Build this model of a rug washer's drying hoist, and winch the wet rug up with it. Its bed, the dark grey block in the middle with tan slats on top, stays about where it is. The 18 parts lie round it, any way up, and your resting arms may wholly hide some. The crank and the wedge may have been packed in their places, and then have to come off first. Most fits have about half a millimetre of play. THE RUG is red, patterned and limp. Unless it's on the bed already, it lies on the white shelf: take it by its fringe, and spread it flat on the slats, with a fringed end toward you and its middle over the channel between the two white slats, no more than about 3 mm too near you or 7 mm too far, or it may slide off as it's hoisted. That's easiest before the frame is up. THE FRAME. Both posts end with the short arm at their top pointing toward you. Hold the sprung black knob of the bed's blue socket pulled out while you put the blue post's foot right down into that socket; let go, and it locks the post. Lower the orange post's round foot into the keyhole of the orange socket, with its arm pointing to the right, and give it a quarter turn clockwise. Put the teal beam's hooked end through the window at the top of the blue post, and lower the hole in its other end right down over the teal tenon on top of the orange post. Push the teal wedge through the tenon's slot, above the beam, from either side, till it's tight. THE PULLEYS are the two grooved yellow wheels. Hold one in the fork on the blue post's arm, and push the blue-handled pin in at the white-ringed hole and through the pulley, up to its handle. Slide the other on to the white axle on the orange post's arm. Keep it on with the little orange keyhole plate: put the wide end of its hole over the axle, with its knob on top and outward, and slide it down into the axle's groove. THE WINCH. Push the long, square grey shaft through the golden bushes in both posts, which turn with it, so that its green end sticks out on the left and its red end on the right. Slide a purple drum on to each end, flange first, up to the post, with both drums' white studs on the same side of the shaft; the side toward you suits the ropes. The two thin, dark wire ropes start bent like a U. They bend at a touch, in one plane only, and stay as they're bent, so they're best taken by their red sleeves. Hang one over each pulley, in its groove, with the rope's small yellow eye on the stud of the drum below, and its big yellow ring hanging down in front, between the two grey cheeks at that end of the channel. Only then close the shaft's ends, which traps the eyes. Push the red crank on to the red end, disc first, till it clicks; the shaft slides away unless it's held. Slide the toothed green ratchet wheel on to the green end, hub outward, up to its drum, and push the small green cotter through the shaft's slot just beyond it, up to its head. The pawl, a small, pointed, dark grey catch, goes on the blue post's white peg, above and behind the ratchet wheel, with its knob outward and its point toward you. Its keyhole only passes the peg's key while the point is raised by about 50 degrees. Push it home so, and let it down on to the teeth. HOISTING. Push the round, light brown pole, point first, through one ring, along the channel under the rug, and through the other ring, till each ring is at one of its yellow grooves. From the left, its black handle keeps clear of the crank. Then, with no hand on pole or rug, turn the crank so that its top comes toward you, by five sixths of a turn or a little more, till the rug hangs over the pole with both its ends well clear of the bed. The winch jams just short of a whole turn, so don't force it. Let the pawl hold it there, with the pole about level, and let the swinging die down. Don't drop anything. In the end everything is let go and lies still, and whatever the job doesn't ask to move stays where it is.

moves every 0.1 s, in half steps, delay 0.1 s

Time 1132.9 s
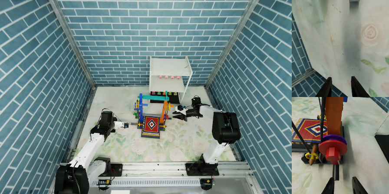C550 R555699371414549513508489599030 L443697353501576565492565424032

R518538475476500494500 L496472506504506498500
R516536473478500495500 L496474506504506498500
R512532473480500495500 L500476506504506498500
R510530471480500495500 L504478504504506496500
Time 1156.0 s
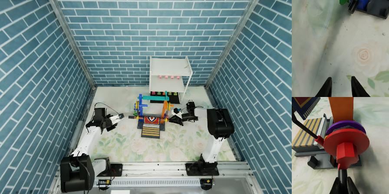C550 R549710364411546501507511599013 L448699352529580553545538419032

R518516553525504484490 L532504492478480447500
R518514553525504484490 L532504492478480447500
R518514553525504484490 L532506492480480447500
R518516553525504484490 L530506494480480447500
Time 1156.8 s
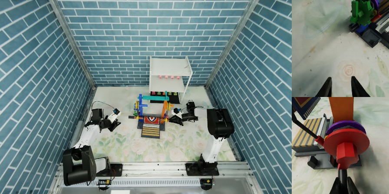C550 R549710364411546501507511599013 L455700352551570549571497430032

R516516553525504484490 L530506492480482447500
R518516553525504484490 L528506492480480447500
R518516553525504484490 L528504492482480447500
R518516553523504484490 L528504494482480447500
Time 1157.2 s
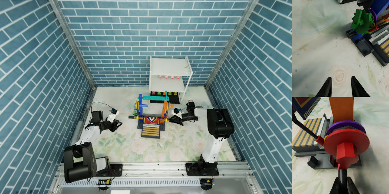C550 R549710364411546501507511599013 L458701351561562549576474440032

R518516553523504484490 L526502496482480447500
R516516553525504484490 L526500498482482447500
R518514553525504484490 L524500498482482447500
R518516553525504484490 L522498499485482449500
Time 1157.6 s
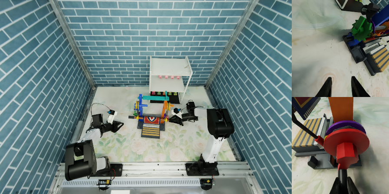C550 R549710364411546501507511599013 L462702350568552552573451453032

R518516553525504484490 L522496499485480449500
R518516553525504484490 L520494499487480449500
R516516553525504484490 L520492501487480449500
R516516553525504484490 L516488503493488462500
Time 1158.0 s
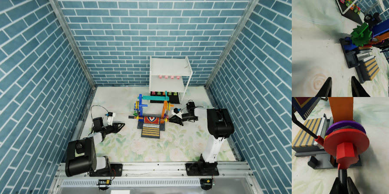C550 R549710364411546501507511599013 L465704350572541556564430468032

R518514553525504484490 L510482505501494478500
R518516553525504484490 L506478506505500490500
R516516553525504484490 L508488499504502494500
R516516553525504484490 L510494495502504496500
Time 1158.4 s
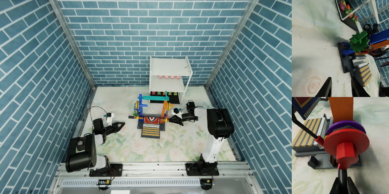C550 R549710364411546501507511599013 L465702351573535559558423474032

R518516553525504484490 L508494493504504496500
R518516553525504484490 L507498491
R516516553525504484490 L507502491
R516514553525504484490 L504502496
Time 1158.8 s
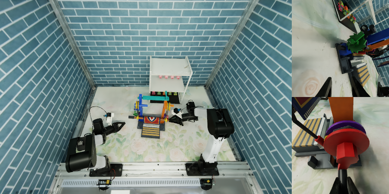C550 R549710364411546501507511599013 L466701351574532559556422473033

R518516553525504484490
R518516553525504484490
R516516553525504484490
R515512545525504484490
R513510539525504484490
R510508533525504484490
R510506527525504484490
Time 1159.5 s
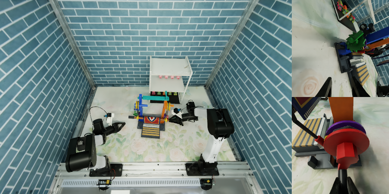C550 R549710364411546501507511599013 L466701351574532559555422472033

R507504522525504484490
R505504518521504485490
R505502514519504485490
R503500510517504487490
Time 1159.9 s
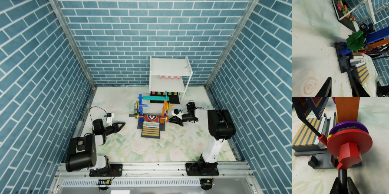C550 R549709364412547504508507599013 L466701351574532559555422472033

R503502512515502487490
R503500510513502487490
R503500510511502487490
R502500506511502487490
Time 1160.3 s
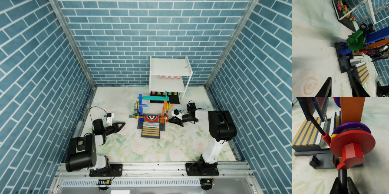C550 R549709363412547505508505600013 L466701351574532559555422472033

R502500504511502487490
R502500506511502487490
R503502510511502487490
R503504512509502487490
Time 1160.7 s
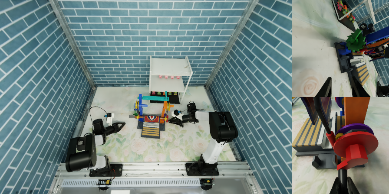C550 R549708362412548506509504600013 L466701351574532559555422472033

R503504512509500489490
R503504512509500489490
R503504512509500489490
R503504512509502489490
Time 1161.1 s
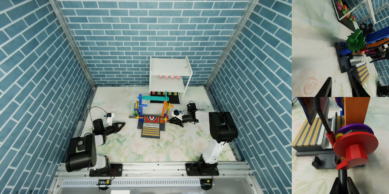C550 R549708362412548506509504600013 L466701351574532559556422472033

R503504512509502489490
R505502510509500489490
R509502509509500489490
R507502510509500489517
R507502510509502489517
R507502512509502489514
R513502513509502489500
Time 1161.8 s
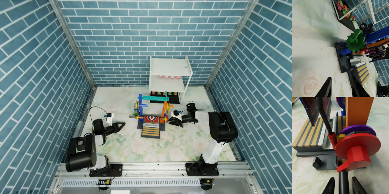C550 R548709361412548505508504600029 L466701351574532559556422472033

R515500515509504489500
R513498515509504491500
R527484512508502493500
R541474507506502496500
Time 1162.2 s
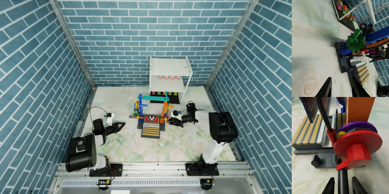C550 R549709362414551506508501600029 L466701351574532559556422472033

R550470503
R546470497
R536476492
R521482491
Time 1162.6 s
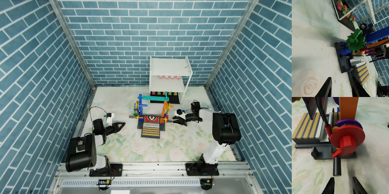C550 R556705363415552510510498599029 L466701351574532559556422472033

R517484491
R516484493
R518482497
R518480497
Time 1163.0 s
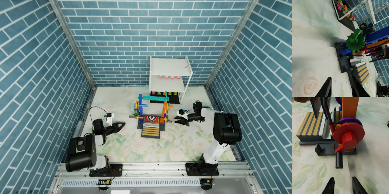C550 R559704362415553509509498600029 L466701351575532559556422472033

R518482495
R518482495
R514482497
R508486497
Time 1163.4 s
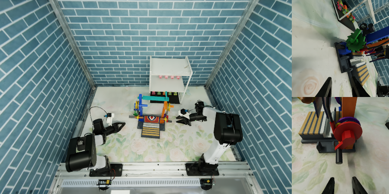C550 R562703362416553509509498600029 L466701351575532558556422472033

R504488498
R502490498
R502490500
R502490502
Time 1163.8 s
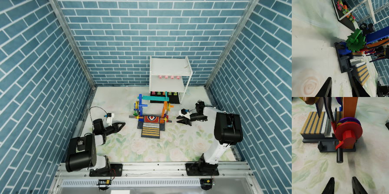C550 R562702362416553508508498600029 L466701351574532559556422472033

R502492502
R500494500
R498496498
R498498498
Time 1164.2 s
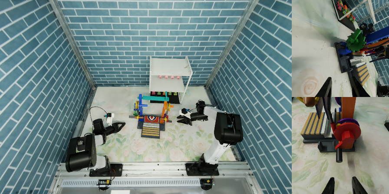C550 R563701362416553508509499600029 L466701351574532559556422472033

hold
hold
hold
hold
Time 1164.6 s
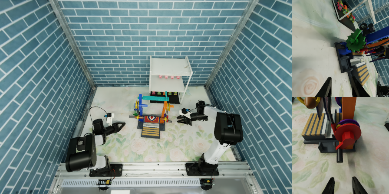C550 R562701362415552508509499600029 L466701351574532559556422472033

hold
hold
hold
hold
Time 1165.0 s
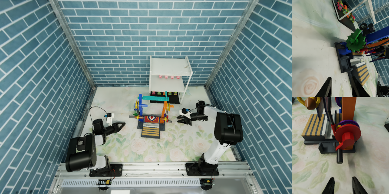C550 R562701362415552508509499600029 L466701351574532559556422472033

hold
hold
hold
hold
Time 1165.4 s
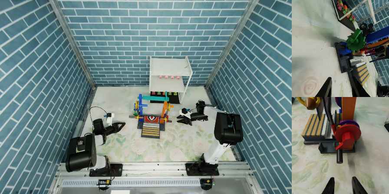C550 R562701362415552508509499600029 L466701351574532559556422472033

hold
hold
hold
hold
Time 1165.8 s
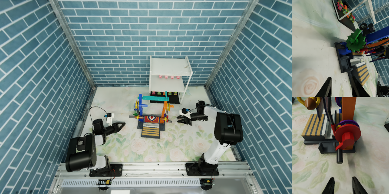C550 R562701362415552508509499600029 L466701351574532559556422472033

hold
hold
hold
